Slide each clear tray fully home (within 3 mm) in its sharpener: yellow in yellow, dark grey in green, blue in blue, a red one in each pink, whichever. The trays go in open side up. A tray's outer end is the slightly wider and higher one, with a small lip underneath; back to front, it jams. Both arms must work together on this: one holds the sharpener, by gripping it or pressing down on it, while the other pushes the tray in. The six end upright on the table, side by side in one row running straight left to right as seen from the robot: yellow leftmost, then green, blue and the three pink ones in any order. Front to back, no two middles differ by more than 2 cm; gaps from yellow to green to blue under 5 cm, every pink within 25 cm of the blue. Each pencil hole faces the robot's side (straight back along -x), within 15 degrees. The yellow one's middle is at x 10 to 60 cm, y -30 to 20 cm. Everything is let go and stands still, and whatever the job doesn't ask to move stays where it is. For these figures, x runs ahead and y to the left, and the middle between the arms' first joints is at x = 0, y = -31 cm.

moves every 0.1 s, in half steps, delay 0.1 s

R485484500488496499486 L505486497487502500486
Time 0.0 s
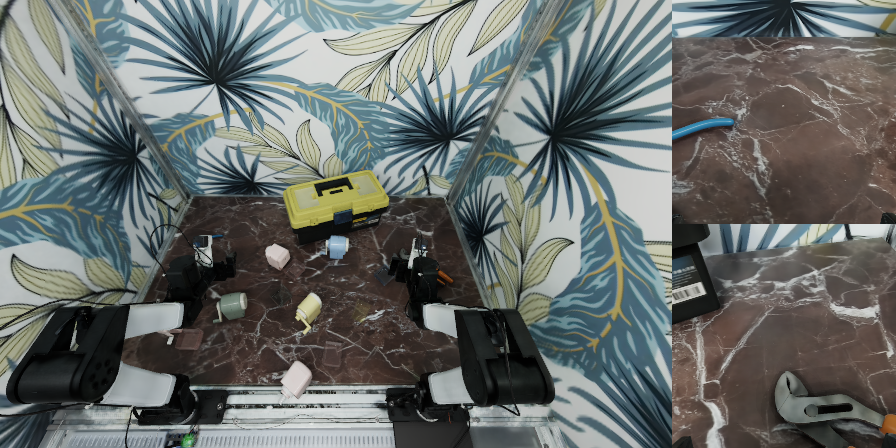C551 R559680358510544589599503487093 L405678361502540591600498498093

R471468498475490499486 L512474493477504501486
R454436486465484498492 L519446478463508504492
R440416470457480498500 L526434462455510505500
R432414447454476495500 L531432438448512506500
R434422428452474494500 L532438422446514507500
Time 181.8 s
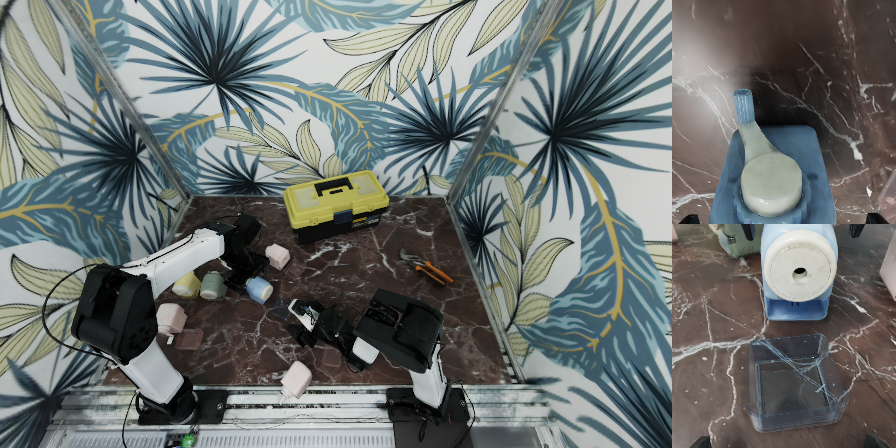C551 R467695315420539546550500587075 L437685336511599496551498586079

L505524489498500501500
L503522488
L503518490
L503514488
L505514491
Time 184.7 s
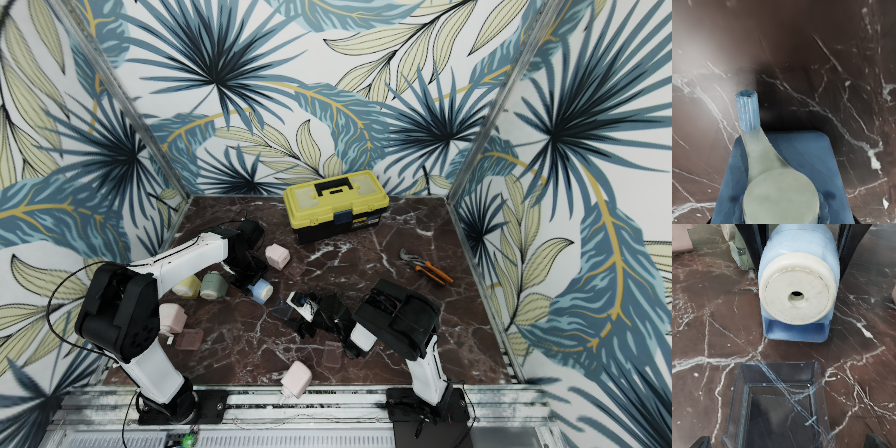C551 R464694320415536537540500592075 L438688334510599494551499586055

R500524492498496493500 L500506500
R500524492497496495500 L500506500
R500522494497496495460 L501506498
R499514496497498497460 L500506500
R499504498501498498460 L500506500
R501502498500500500460 L500506500
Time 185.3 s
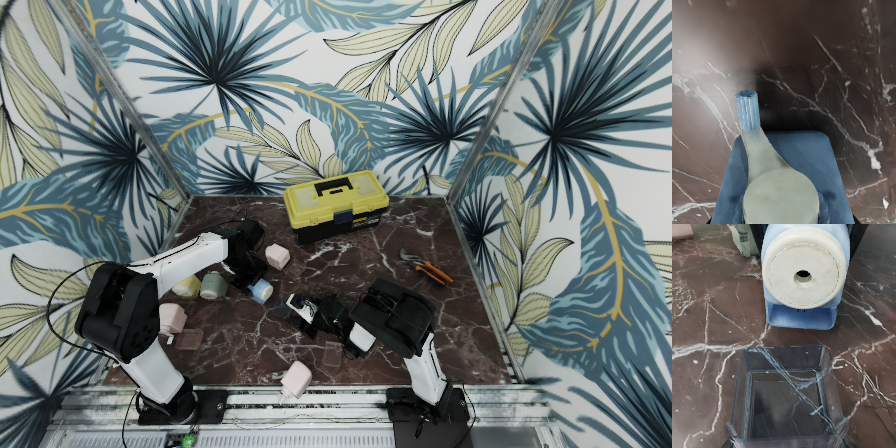C551 R464697319415539536539500592048 L438688334510599494551499586055

R500502500500500500460 L500506500
R502502501498500499460 L500506500
R497502503498504499490 L500506500
R494502505498508499490 L500506500
R491500510500514500490 L500506500
R490500514498518499490 L500506500
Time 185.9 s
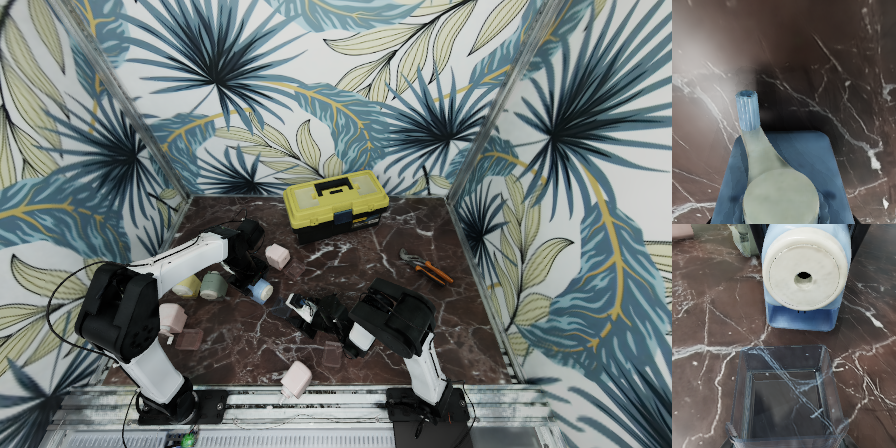C551 R464697319415539536539500592048 L438688334510599494551499586055

R490500514498520499490 L500506500
R492500514498522499490 L500506500
R496500513498518501490 L500506500
R499500510498514501490 L500506500
R502500509498510501490 L500506500
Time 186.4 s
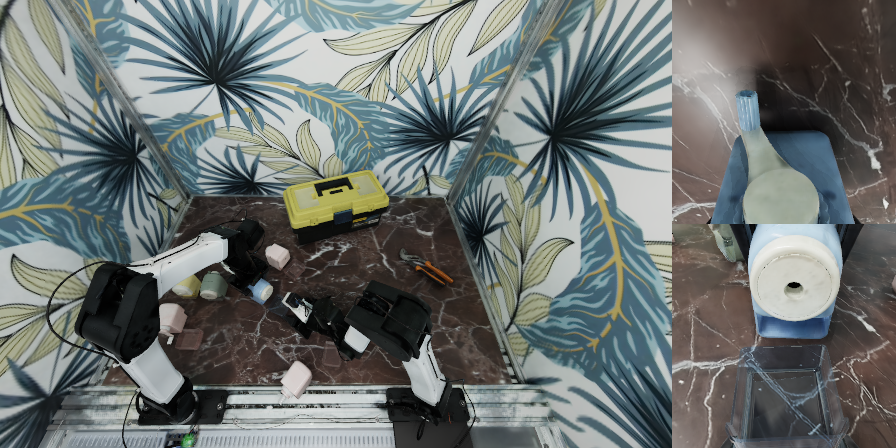C551 R461697321418539542545499589048 L438688334510599494551499586055

R502500507500508500490 L500506500
R501500504500506500490 L500506500
R501500504500506500490 L500506500
L500506500
L500506500
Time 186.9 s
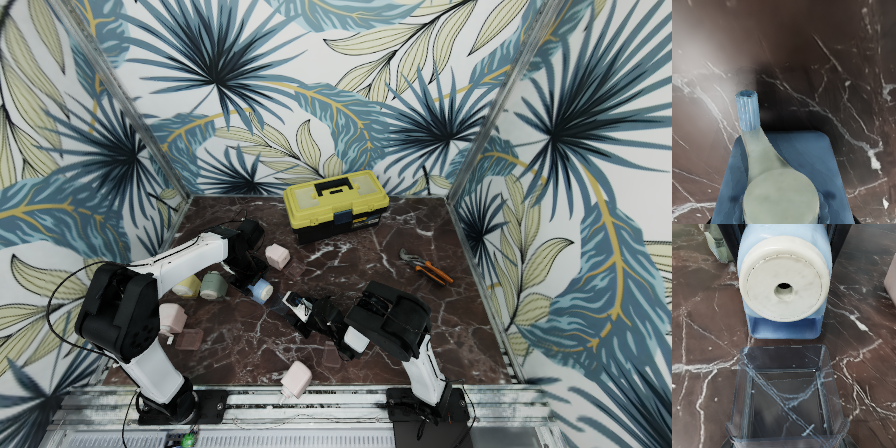C551 R462697321419539544548499588048 L438688334510599494551499586055

L500506500
L500506500
L500506500
L500506500
R492502498500504500490 L500506500
R485502495500510500490 L500506500
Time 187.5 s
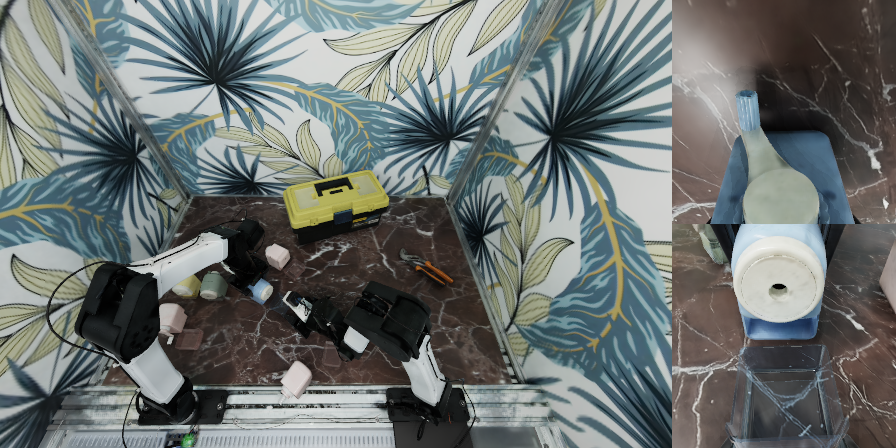C551 R462697322420539546549499587048 L438688334510599494551499586055

R483504495500512500490 L500506500
R485504502498510499490 L500506500
R488502511498508499490 L500506500
R489502516498506499490 L500506500
R488504513 L500506500
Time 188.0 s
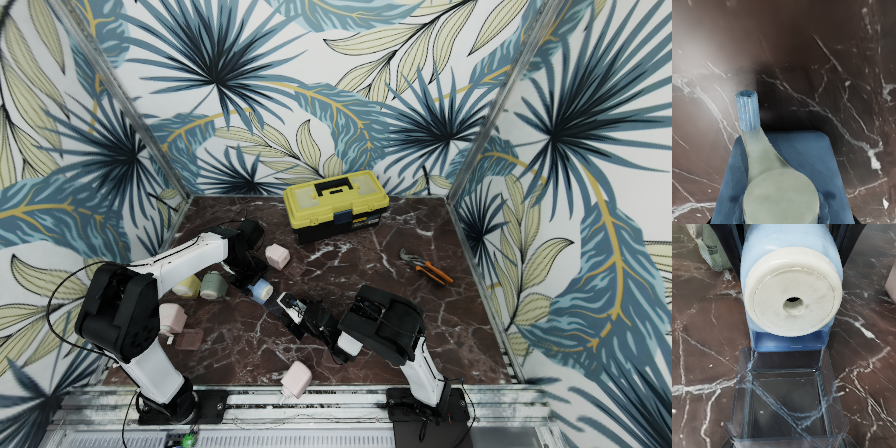C551 R458697322422538549553500585048 L438688334510599494551499586055

R491504508 L500506500
R494500505 L500506500
R499498502500500500490 L500506500
R500492500501500502490 L500506500
R500486500503500505490 L500506500
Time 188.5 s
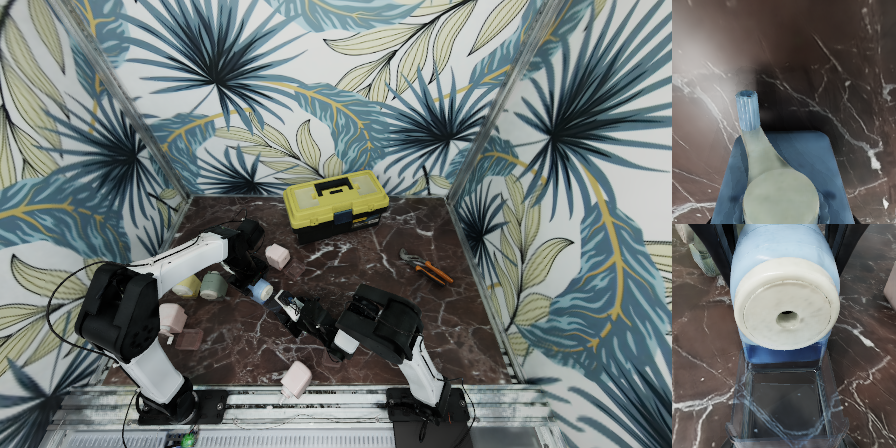C551 R456697323422538550554500584048 L438688334510599494551499586055

R500486500 L500506500
R500486500 L500506500
R500486500 L500506500
R500486500 L500506500
R500488500 L500506500
R500488500 L500506500
R500490500 L500506500
R502494499 L500506500
R501494498 L500506500
R500494500 L500506500
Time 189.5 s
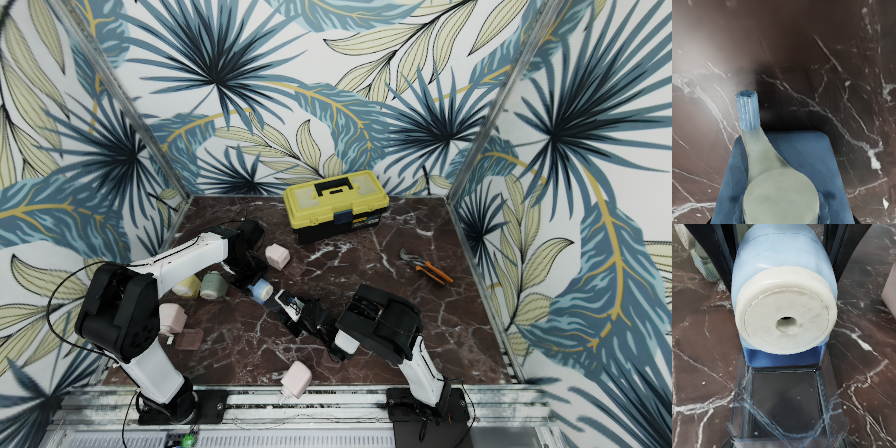C551 R456696323422537551554500584048 L438688334510599494551499586055

R500494500 L500506500
R498494499 L500506500
R500494500 L500506500
R499494502 L500506500
R498494501 L500506500
R498494501 L501506498
R498494501 L500506500
R498496501 L500506500
R498496501 L500506500
R498496499 L500506500
R498496499 L500506500
R499496502 L500506500
R498496501 L500506500
R498496501 L500506500
R499496502 L500506500
R494494505 L500506500
R488492507 L500506500
R482492511 L500506500
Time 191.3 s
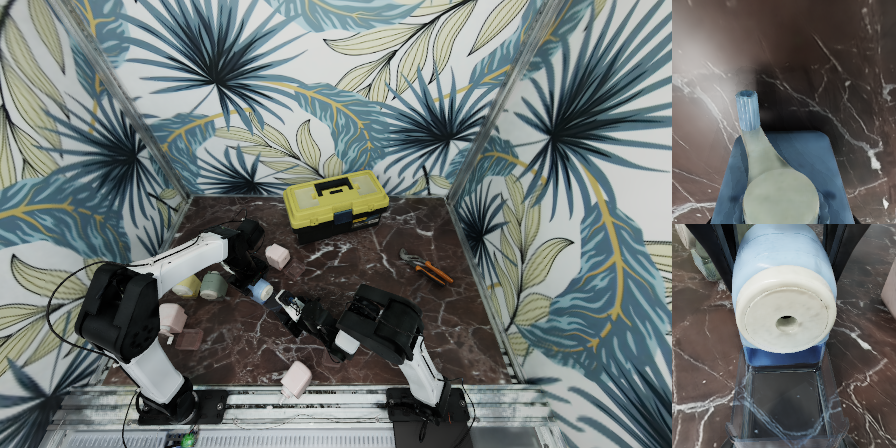C551 R456696323422537551554500584048 L438688334510599494551499586055

R477492514 L500506500
R475496515 L500506500
R473498515 L500506500
R470502516 L500506500
R468504518 L500506500
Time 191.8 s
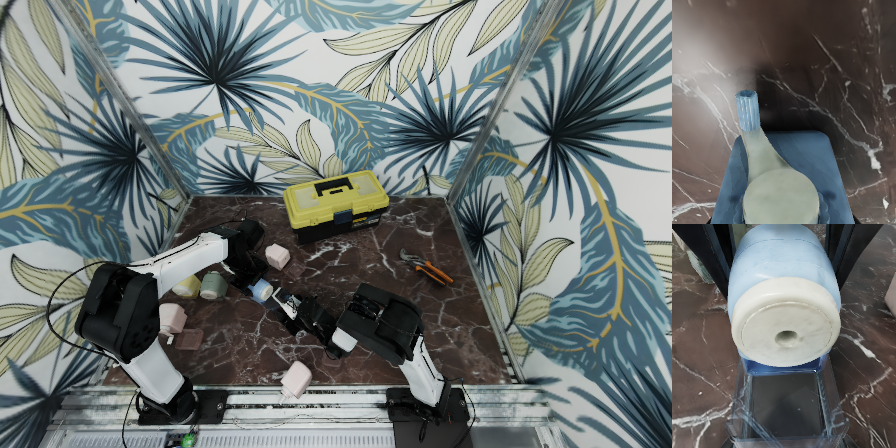C551 R454696324423539550554500584048 L438688334510599494551499586055

R468506518 L500506500
R468506516 L500506500
R471506514 L500506500
R471504514 L500506500
R471504514 L500506500
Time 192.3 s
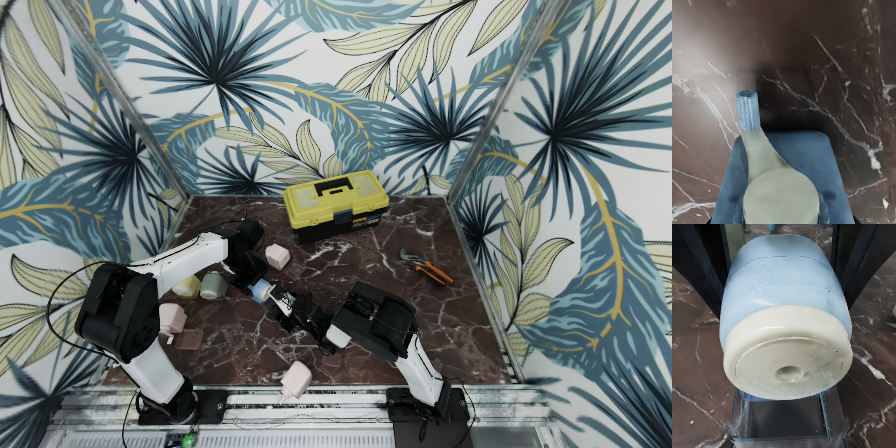C551 R450696327422538550555500584048 L438688334510599494551499586055

R469504514 L500506500
R469504514 L500506500
R469504514 L500506500
R474504511 L500506500
R474504511 L500506500
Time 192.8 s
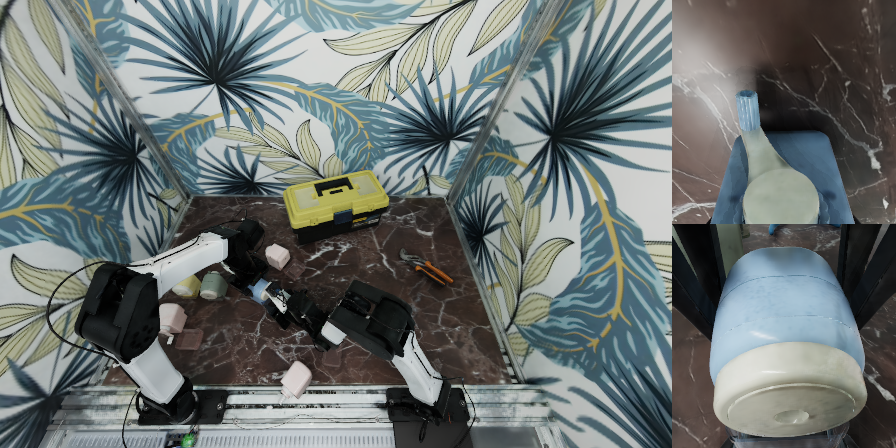C551 R447697329422538550555500584048 L438688334510599494551499586055

R471502512 L500506500
R471502512 L501506498
R476502510 L501506498
R482502505 L501506498
R482502505 L501506498
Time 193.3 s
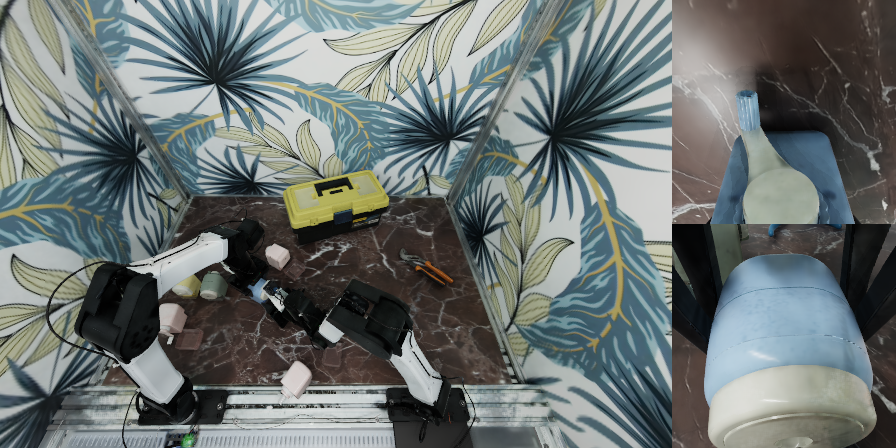C551 R445697330423538550555500584048 L438688334510599495551499586055

R482502505 L501506498
R482502505 L501506498
R484502506 L502506499
R484502504 L503506497
R484502504 L502506499
R492502500503498503525 L502506499
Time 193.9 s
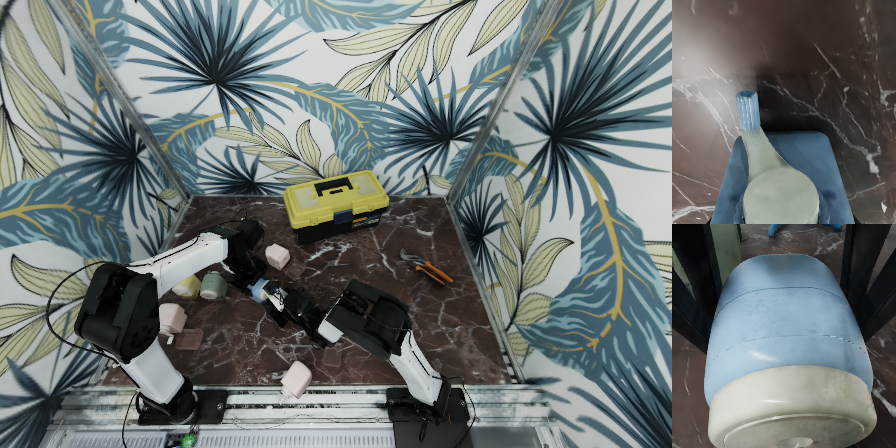C551 R445697330422538551555500584048 L437688335509599495551499586055

R497502497503498503525 L503506497
R504504493501500502522 L503506497
R517518484 L503506497
R535526475496500493500 L503506497
R550530467496500493500 L503506497
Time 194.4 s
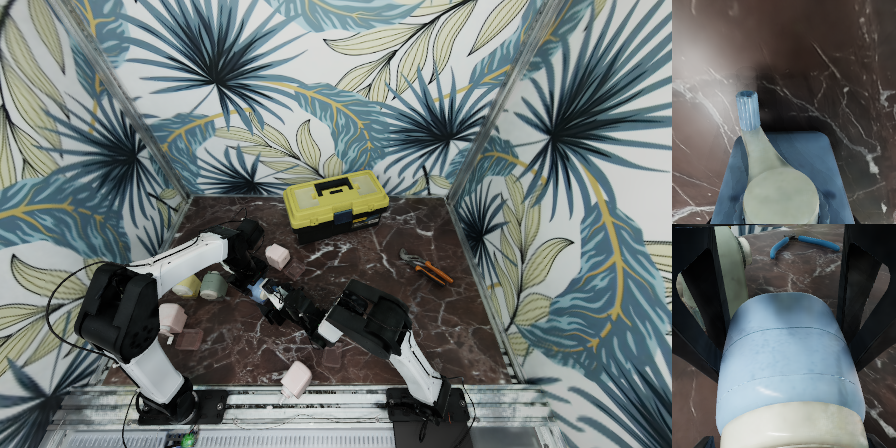C551 R444694330421533551554500584072 L437688335509599495551499586055

R541522475496500493484 L503506497
R524508484499500496484 L505506497
R511504493499500498491 L503506497
R511508493 L503506497
R513514491 L503506497
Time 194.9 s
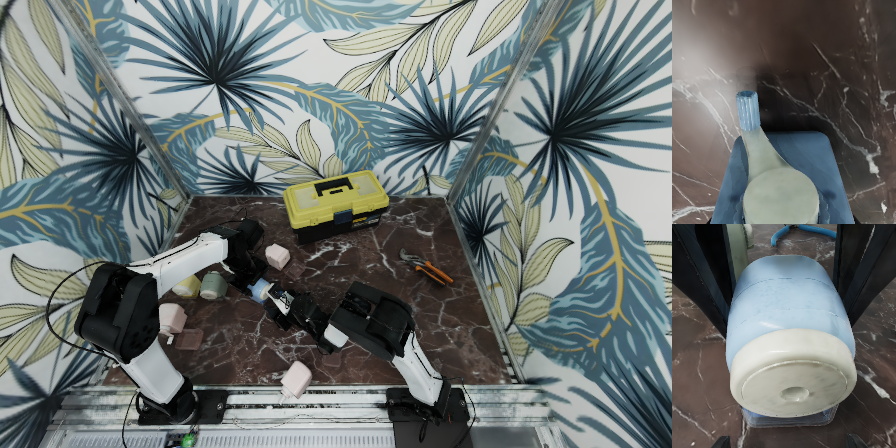C551 R448695328421534551554500584057 L437688335509599495551499586055

R511516491497500495500 L503506497
R508514494497500495460 L503506497
R501512498499500496460 L503506497
R488508507499500498471 L503506497
R477508514499500498492 L503506497
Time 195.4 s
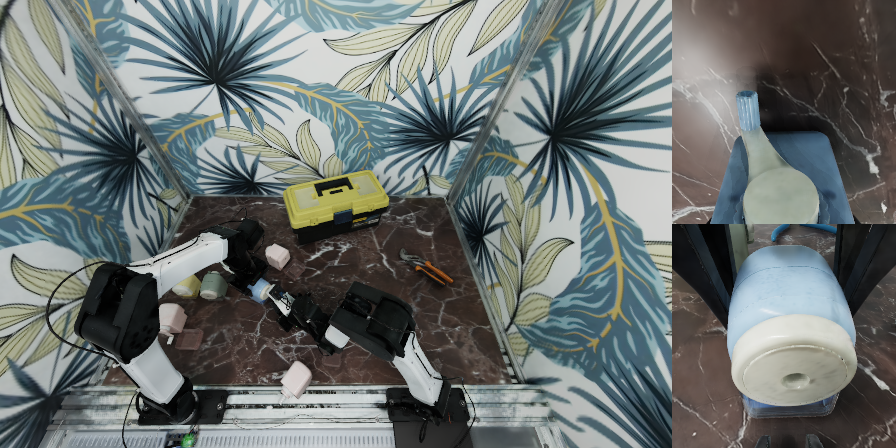C551 R449696327421535551554500584016 L437688335509599495551499586055

R470508518 L505506497
R470516518 L503506497
R480524513498500493500 L505506497
R483520509 L505506497
R506514495 L505506497
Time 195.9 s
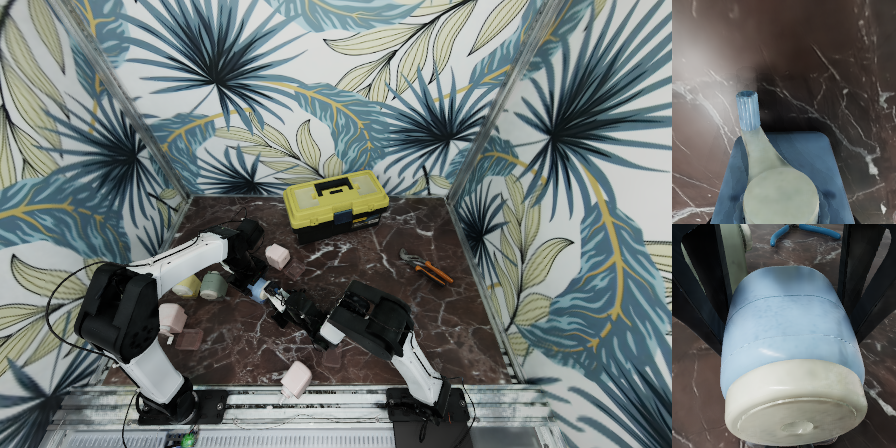C551 R446695329422535551555500584010 L437688335509600496551499586056

R522512483 L505506497
R543514481495498488540 L505506497
R557510484492500479540 L505506497
R563502498488498469532 L504496493
R571510508483498459511 L503486490494502498490
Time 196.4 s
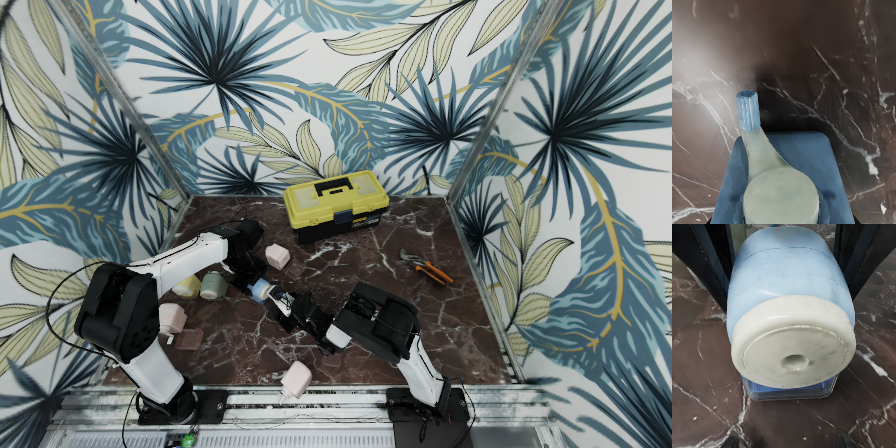C551 R451695326423540550554499584051 L437688335509600496551499586056

R573524522479498452506 L501474488494502498490
R571536527474500448500 L501462488494502500490
R560526530473498450500 L498450493496514499490
R550508534472496454500 L493440502499524498490
R552490534473496459522 L486436504499540498490
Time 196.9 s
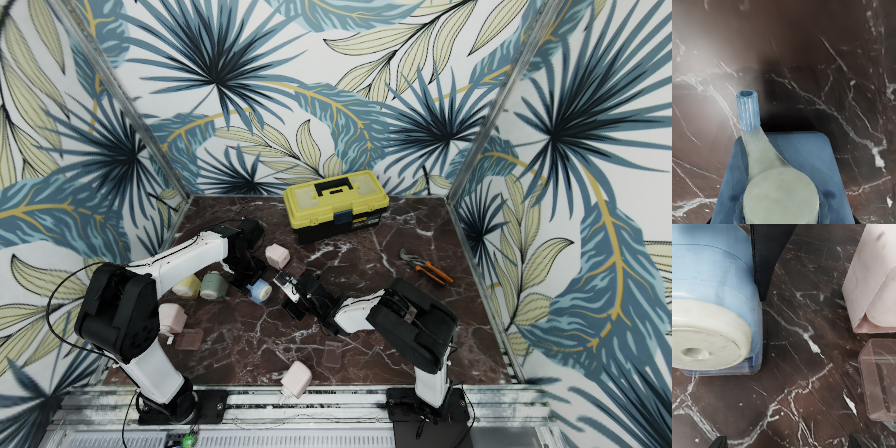C551 R461691333434559547556496583059 L437686334508599493553501585056

R555484533470496460522 L479436500497550497490
R559484528469496464512 L473442500496552499490
R560486524468496466500 L468452501496552499490
R554496522471496471500 L470462502496550499490
R546502522472498475500 L470468502496550499490
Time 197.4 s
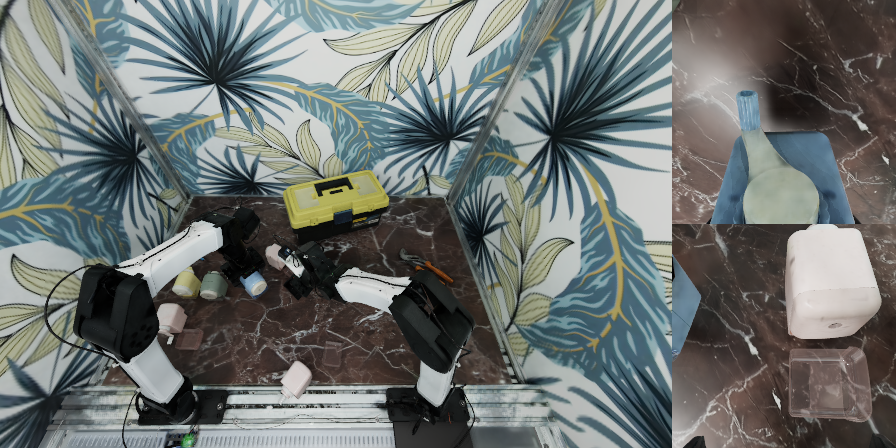C551 R467682344445573541556496583081 L435678336508599492573499568056

R529518521477498481500 L472470504498550499490
R516536524480498484500 L471472506500550500490
R512552510481498486500 L471474508499550502490
R513554498483496487500 L468476509499550502490
R512538493486496490500 L466480511501548502490
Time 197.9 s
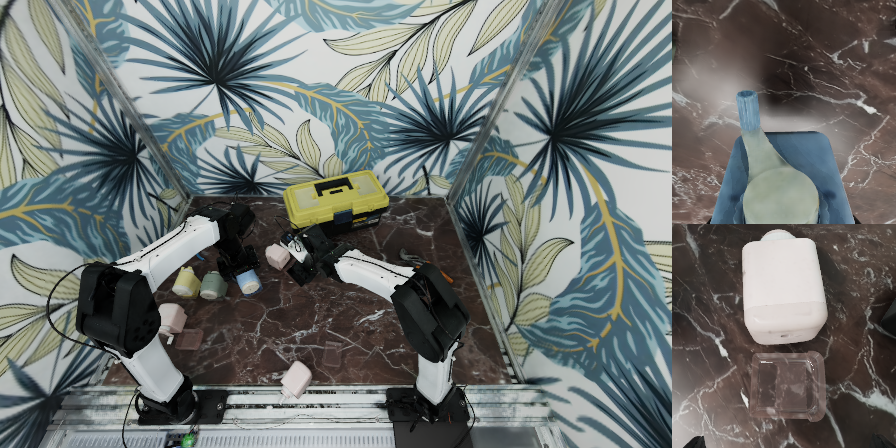C551 R470680350450579537557498582081 L432676337506599490590499545056

R509530497490498493500 L465482513501548502490
R509528498492498493500 L465486513501548502490
R508526500492498493500 L466490515501548502490
R508524500493498496500 L469498514503546503490
R506516500495498496500 L468502516503544503490
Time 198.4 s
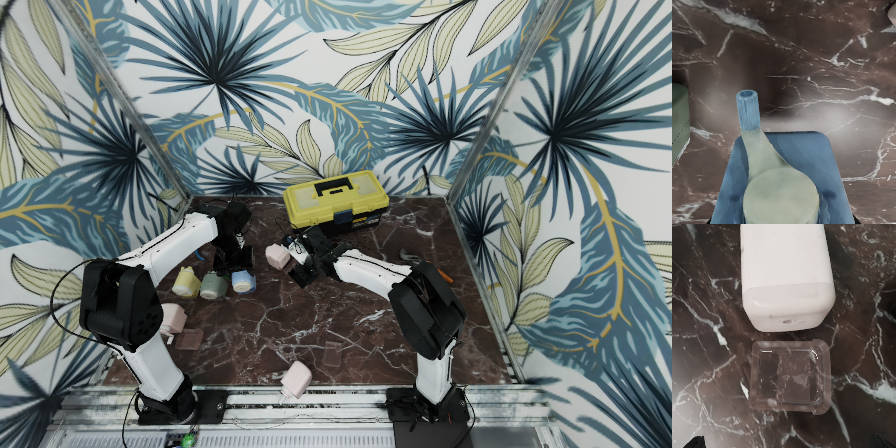C551 R471682349452581534556499583081 L428677339503599488598499519055

R502506499 L472506510501536502490
L474514505499526502490
L478520504499516502490
L484520506501510502490
L487518509504506501490
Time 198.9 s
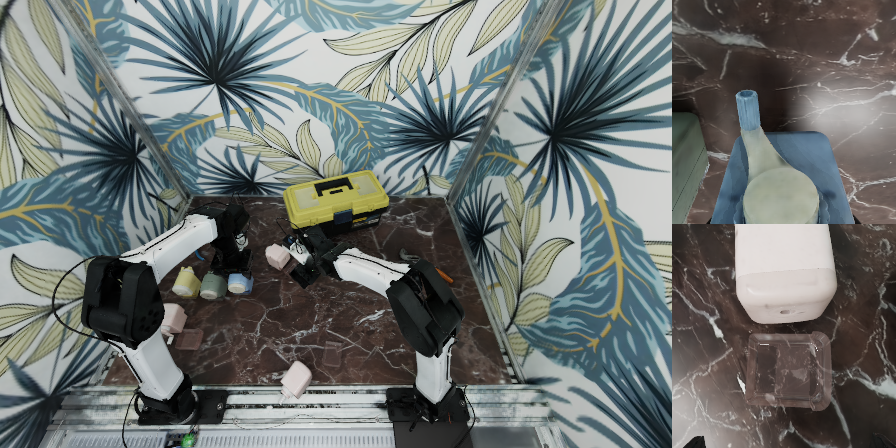C551 R472684349453582532556500583081 L425681339501599488600499502055

L489516509
L489512509
L489508509
L489506509
L488506507
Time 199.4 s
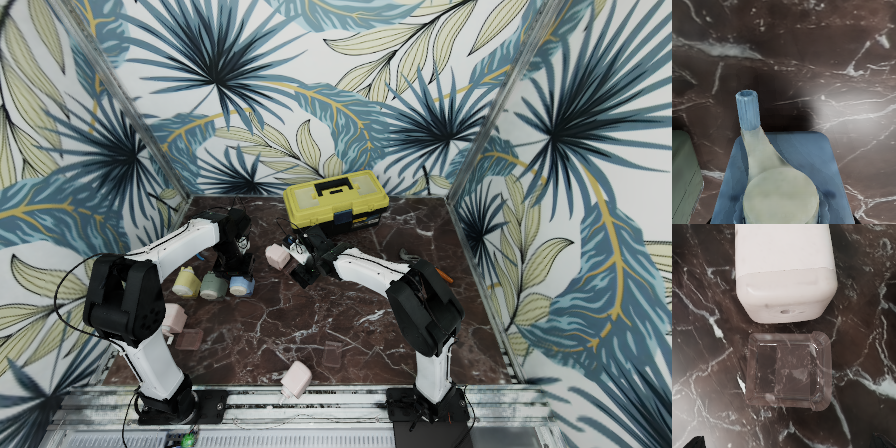C551 R472684349453582532556500583081 L425685339501599489600499500055

L488506507
L488504507
L488502507
L488502505
L486502504
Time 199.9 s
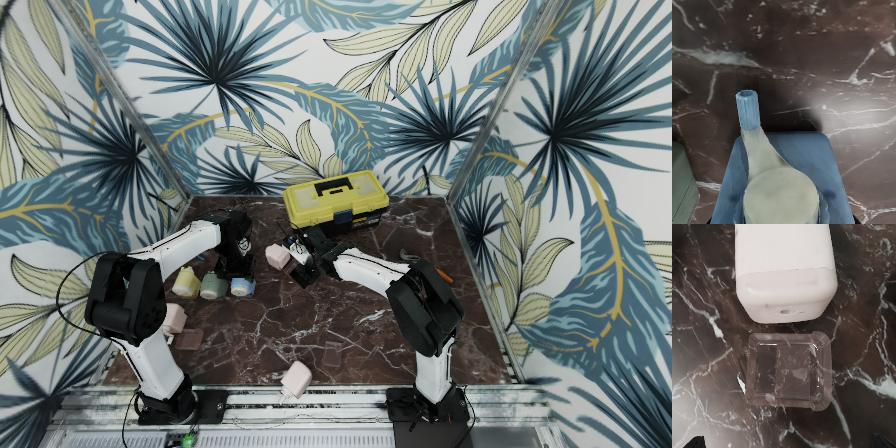C551 R472684349453582532556500583081 L425688340501599489600499500055

L486502504
L486498504
L486498504
L486498504
L488498505
L486498504
L488498505
L488498505
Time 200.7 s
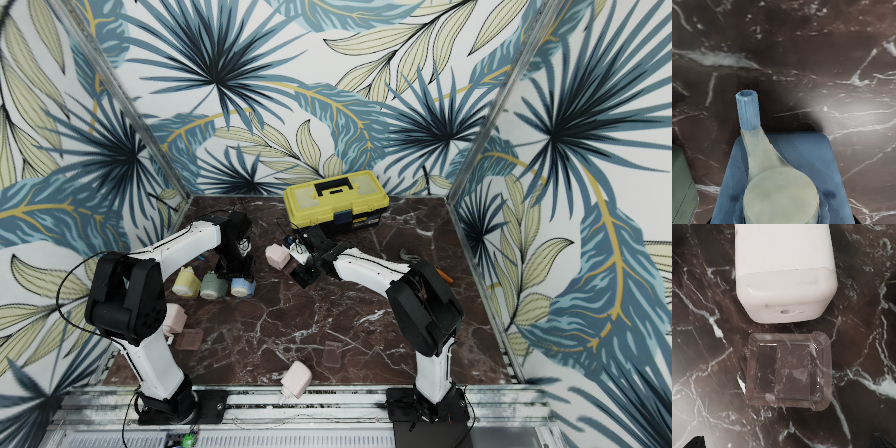C551 R472684349453582532556500583081 L425688340501599489600499500055

L488498505
L488498505
R486516512501504502500 L491498503499498502523
R470532524503506503500 L491496503499498502523
R462550530503508503500 L491496503499498502521
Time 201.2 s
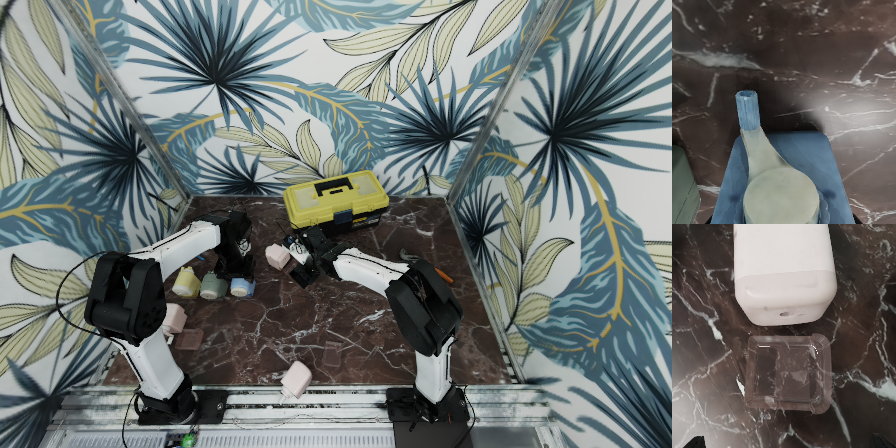C551 R471685350452582532556500583081 L425688340501599489600499500067

R460556530502508501500 L495496503
R465546521 L501484496498502501500
R466532517 L500476492496502501500
R476520512504502501500 L501460490
R481512509 L500450487494500500500
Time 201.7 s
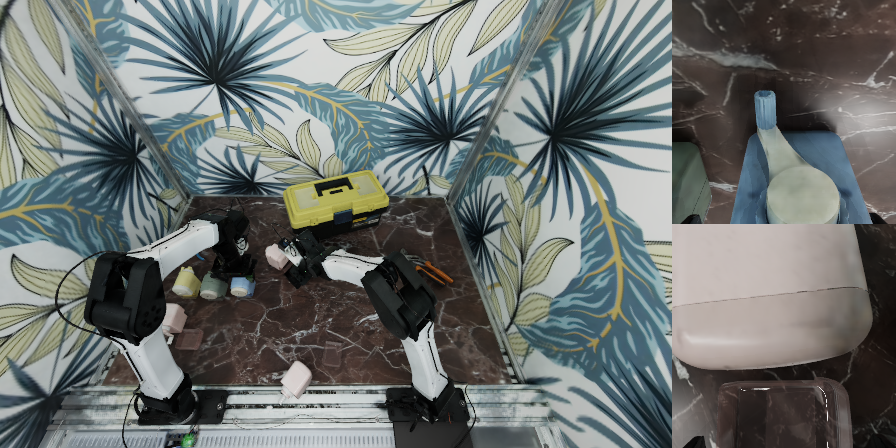C551 R465696355453582533558501581081 L423687340500599488600500500078

R489506503 L500438485
R492502498 L500430485
R495502496 L502426486
R495502496 L503420488500500500500
R495502494 L510416507505490497500
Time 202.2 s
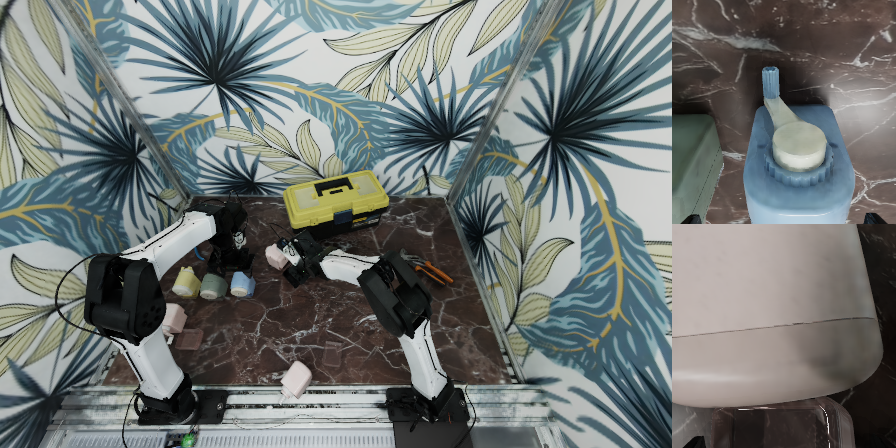C551 R464697356453582533558500581081 L423679340499599486600501500078

R497504495 L519416520506478493500
R499504498498500499460 L527426529504462493500
R501506498498500499460 L536442527498452491500
R502506501498500499460 L539470522493448489500
R502506499498500499460 L540482520489448486500
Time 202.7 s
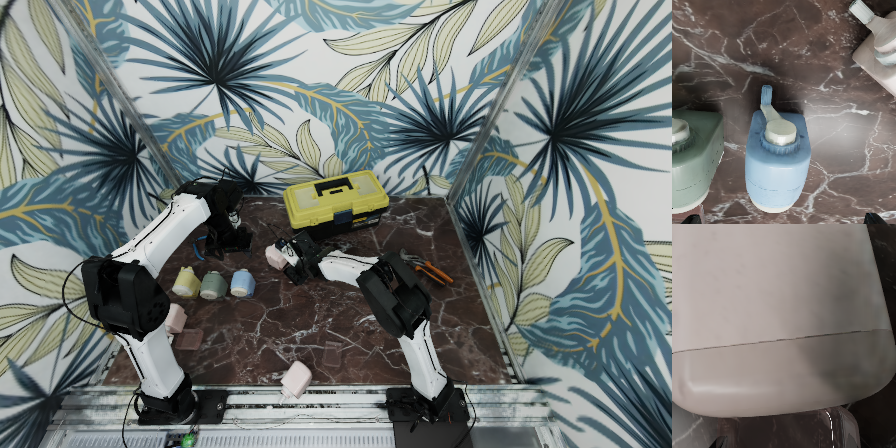C551 R463697356453581534558500581058 L425665349503600494599498516078

R502506499498500499460 L542488521491450487500
R502506499498500499460 L543488525492450485500
R504502499498510499490 L543494525491450487500
R506498500497518497490 L545498524489452486500
R511494499497532497490 L546502522489452486500
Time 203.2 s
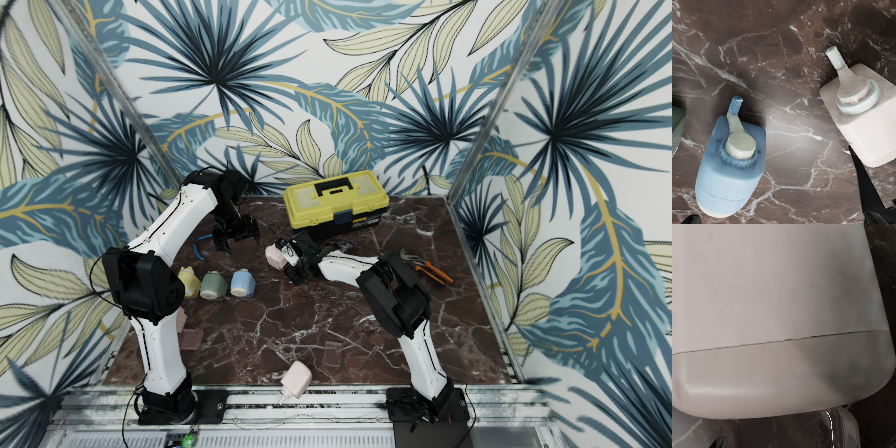C551 R463697356453581535560500580058 L431664356510599494590493543078

R513490498497544497490 L546504520489452486500
R512488493498548499490 L548508521488452486500
R515484490498548499490 L548508521488452486500
R519484487498548499490 L548512521486454485500
R523482486499548498490 L549514519486454485500
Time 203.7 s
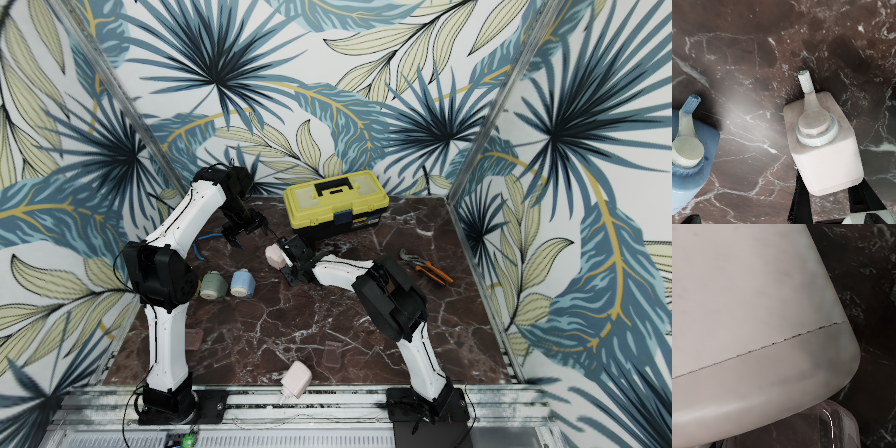C551 R462697356462581544576500564058 L436667363517598495574491567078

R524482482499548498490 L549514519485456487500
R527482481497548497490 L547516516485456487500
R527480481496548499490 L542516513487466488500
R525480478496546499490 L537514509488474490500
R527480481497546497490 L529506507494484492500
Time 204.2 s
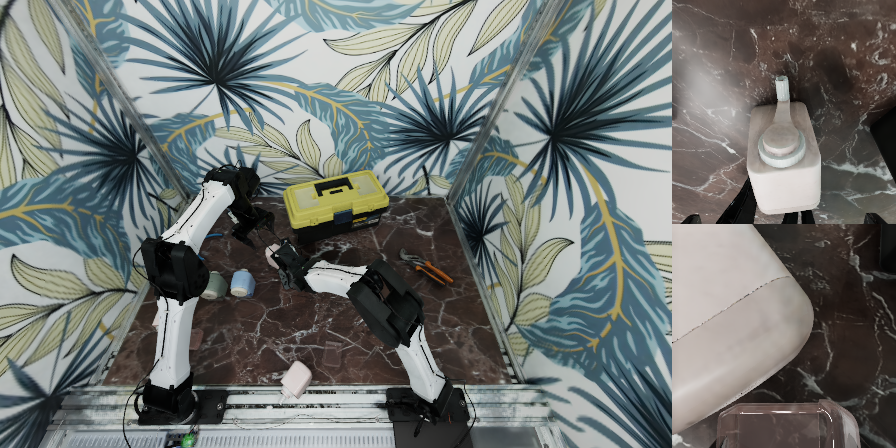C551 R463697353476582552591501542058 L441672368523597493555493583078

R526480483499546498490 L527498502496490493500
R525480485501548498490 L523494494496494493500
R522480488503548497490 L521494494498496493500
R522484488503548497490 L521494494497498495500
R524488488502548494490 L521494494
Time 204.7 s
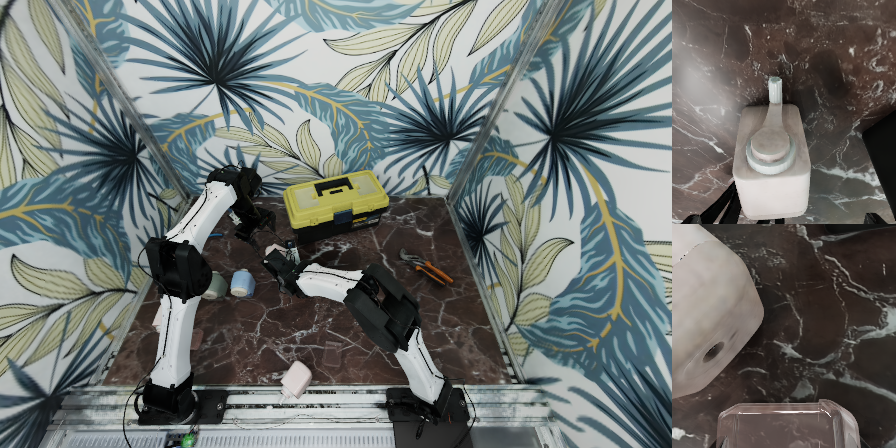C551 R465695350489583555599502517058 L442673369525597493551493586078

R529492486502548494490 L518494495
R532490484502548492490 L512496495
R532488482502546492490 L504500495
R530486482502546492490 L497502495
R532486482503546490490 L497502497
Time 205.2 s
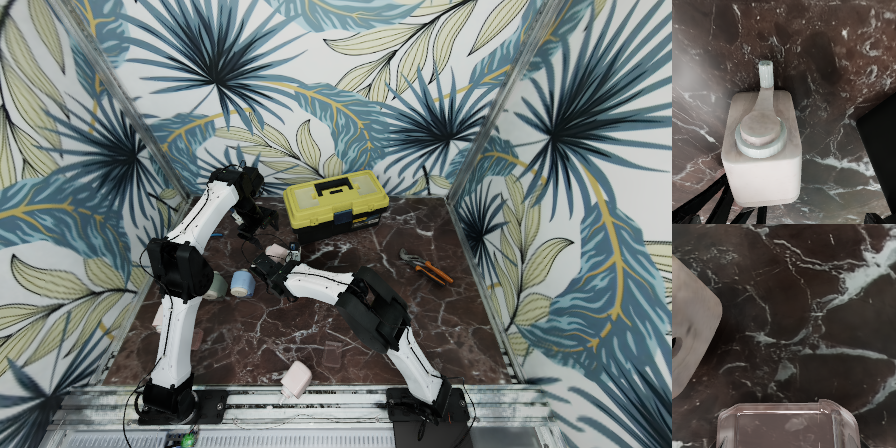C551 R466695347504583555600502490058 L445672369527596493550492586078

R533488481503546490490 L497502497
R535490479503546490490
R536490477503546488490
R533490481503542488490
R530492482503540488490
